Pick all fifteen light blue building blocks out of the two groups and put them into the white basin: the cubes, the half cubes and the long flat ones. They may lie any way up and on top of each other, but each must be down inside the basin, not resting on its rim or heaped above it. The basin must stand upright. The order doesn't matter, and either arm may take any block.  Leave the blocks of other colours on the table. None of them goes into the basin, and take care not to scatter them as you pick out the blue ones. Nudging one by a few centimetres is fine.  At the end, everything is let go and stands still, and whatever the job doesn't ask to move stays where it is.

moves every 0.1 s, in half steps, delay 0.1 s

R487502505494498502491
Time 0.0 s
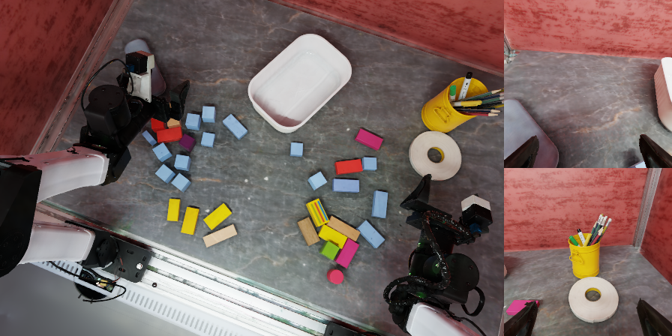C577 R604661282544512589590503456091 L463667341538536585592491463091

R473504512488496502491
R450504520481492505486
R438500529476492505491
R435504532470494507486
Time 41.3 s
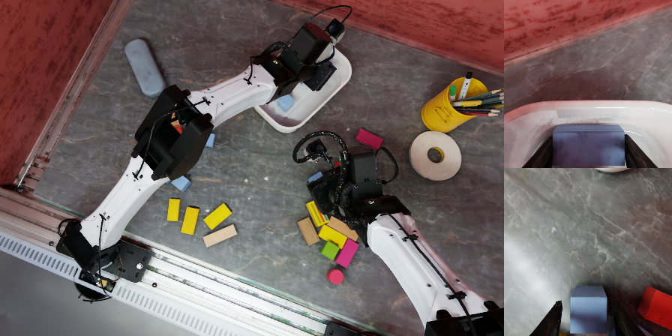C577 R543696287479591537587499550045 L554689362551567554571503430059

R501498502500502500474 L498510494497502503514
R501496502500502500486 L498508494496502501510
R501496502500502500490 L498506494
R501498502500500500490 L498506494
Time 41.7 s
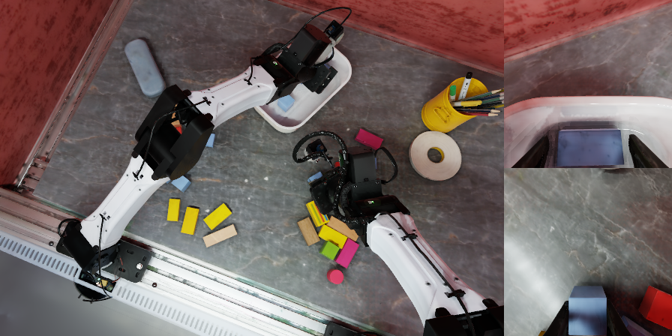C577 R543696287480591537587499549029 L554689362550568554571503430072

R499496503500500500490 L499506496
R499492503 L505474502
R499486503 L512444509
R499482503 L518416515
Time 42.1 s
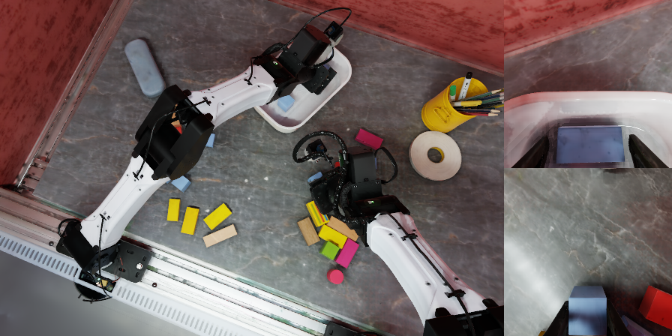C577 R543696287480591537587499549029 L554689362549570552571503430072

R498466505 L515396512
R499450509 L505400502
R497440514 L479426482495506510500
R497436514506500500490 L458442466492512518500
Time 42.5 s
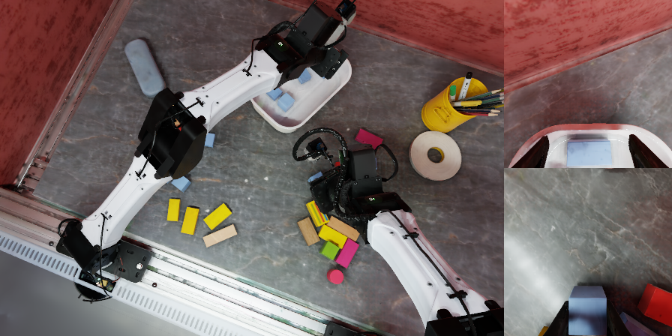C577 R543694287480591535587500549029 L556674364551567554571503430072

R495440517507500502490 L438452452491520522500
R494446519507500502490 L429428447495526521500
R492448524507500502490 L426404450500530517491
R491448529507500502490 L425396459503532514491
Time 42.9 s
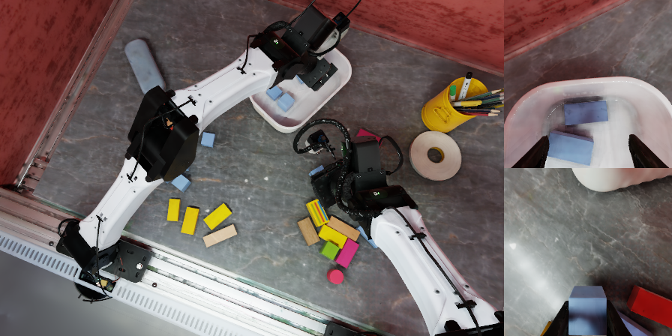C577 R542688290480591537587500549029 L547677354544580541562506422068

R489450534507500502490 L423412458502532516490
R490454536505500502490 L421432452499534520495
R488460536505500502490 L421448446497534522492
R486468537 L419454442496536523494
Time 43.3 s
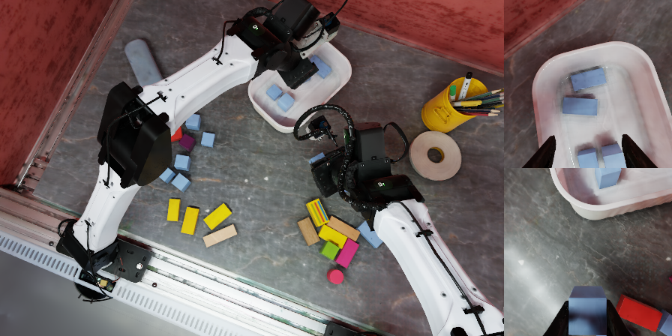C577 R541680297479589541587498549029 L536672347540586533550510414057

R485472540501500504490 L417456441496536523492
R484470544 L417454443497536522495
R482468549504498505490 L415458442497534520500
R481466554504498505490 L415462442495534521500
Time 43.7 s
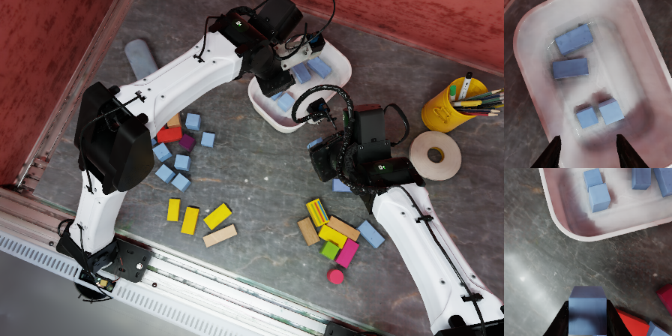C577 R539676305478588543588498548029 L523672338532592522534511407049

R477468560504498505490 L415468442495534521500
R475468565505498507490 L415472444495534521500
R473472572505498507490 L415478442495534521500
R472478574505498509490 L415480444495534521500
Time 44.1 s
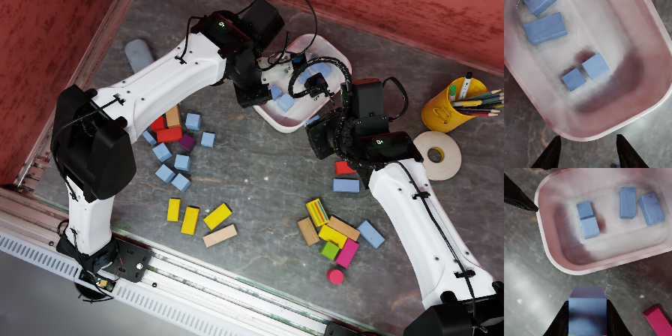C577 R537672315478586546588497548029 L513674330523596514520509402049

R471484577505498509490 L414482446496534523500
R469490577505498509490 L412482447497534522500
R469496573505498509490 L413492449497532522500
R468500569505498509490 L416498450499530522500
